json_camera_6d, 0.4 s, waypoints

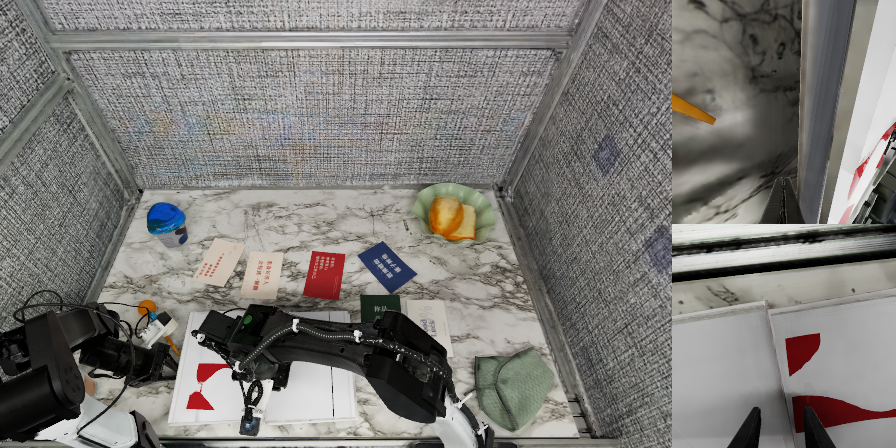R -144 318 798, -8 62 78, -99 -14 1, 31. L -338 325 846, 64 49 59, 76 -42 -49, 0. Camera 888, 0 -64 -77
{"right": {"position": [-0.144, 0.318, 0.798], "rotation": [-0.113, 0.771, -0.627, -0.990, -0.139, 0.007], "gripper": 0.031}, "left": {"position": [-0.338, 0.325, 0.846], "rotation": [-0.012, -0.765, 0.644, 0.765, -0.422, -0.487], "gripper": 0.000}}

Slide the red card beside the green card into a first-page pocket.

{"right": {"position": [-0.142, 0.329, 0.809], "rotation": [-0.113, 0.767, -0.632, -0.992, -0.121, 0.030], "gripper": 0.030}, "left": {"position": [-0.338, 0.325, 0.846], "rotation": [-0.012, -0.765, 0.644, 0.765, -0.422, -0.487], "gripper": 0.000}}
